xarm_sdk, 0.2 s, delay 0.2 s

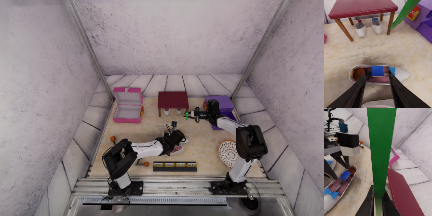R 402 -75 201, 17 97 -18, 83 -4 56, 13. L 310 10 104, 77 -19 -61, -24 -97 1, 48. Camera -139 71 902, 65 2 -76, 0 -100 -2
right.set_servo_cartesian([401.7, -75.4, 201.1, 107.9, -53.7, 155.4])
right.set_gripper_position(117)
left.set_servo_cartesian([310.1, 9.9, 103.8, 179.0, -52.7, -12.9])
left.set_gripper_position(425)

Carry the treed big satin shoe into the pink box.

right.set_servo_cartesian([402.0, -75.4, 201.1, 107.9, -53.7, 155.4])
right.set_gripper_position(0)
left.set_servo_cartesian([321.0, 5.9, 96.5, 178.2, -53.4, -12.8])
left.set_gripper_position(426)
